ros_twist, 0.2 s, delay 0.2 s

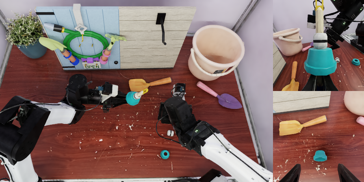R 291 -191 119, 69 -1 -72, -6 -100 -5, 64. L 304 -22 158, -5 -100 -4, -99 6 -14, 11. Camera -7 -7 861, 44 -6 -90, -2 -100 5

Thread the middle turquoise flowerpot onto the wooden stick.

right_twist: {linear: {x: 0.119, y: 0.017, z: -0.040}, angular: {x: 0.10, y: 1.34, z: -0.07}}
right_gripper: {position: 0.069}
left_twist: {linear: {x: 0.000, y: 0.000, z: 0.000}, angular: {x: 0.00, y: 0.00, z: 0.00}}
left_gripper: {position: 0.000}
